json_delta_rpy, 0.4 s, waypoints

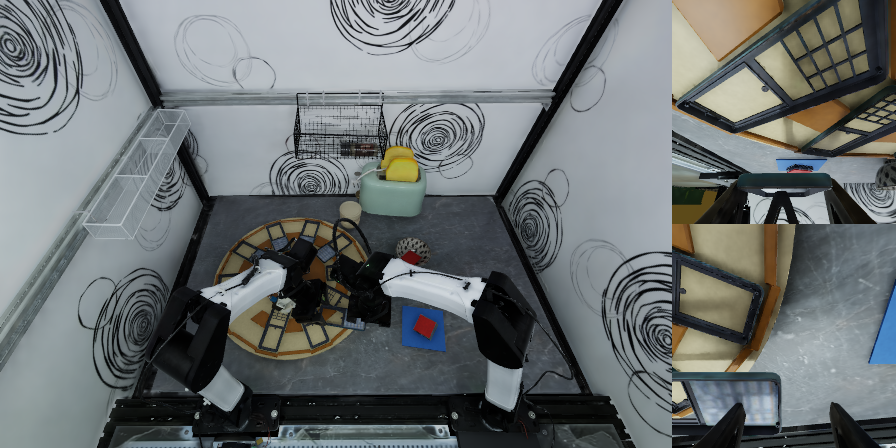R 205 -15 89, -1 0 -100, -15 -99 0, 63. L 228 103 89, -9 -47 -88, 99 -16 -1, 54. Camera -123 66 885, 64 0 -77, 0 -100 0

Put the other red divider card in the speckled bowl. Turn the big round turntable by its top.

{"right": {"position": {"x": -1.5, "y": -8.2, "z": 47.9}, "rotation": {"roll": 0.2, "pitch": -0.2, "yaw": 0.0}}, "left": {"position": {"x": 0.8, "y": 9.7, "z": -0.2}, "rotation": {"roll": 0.4, "pitch": -0.6, "yaw": 1.8}, "grip": 0.45}}
